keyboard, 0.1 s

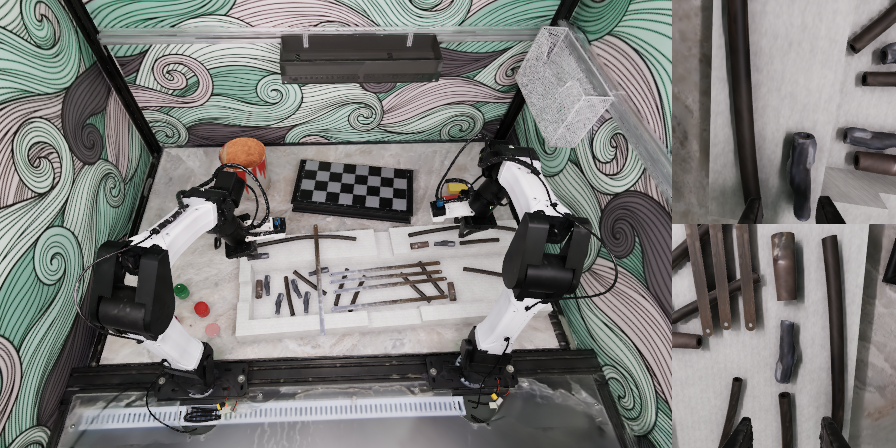R 319 783 509, -20 98 -1, -9 -1 100, 36. L -202 826 469, 23 97 12, 19 8 -98, 29. Camera 918, 1 83 55, 100 -1 0

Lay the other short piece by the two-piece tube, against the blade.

L> x1
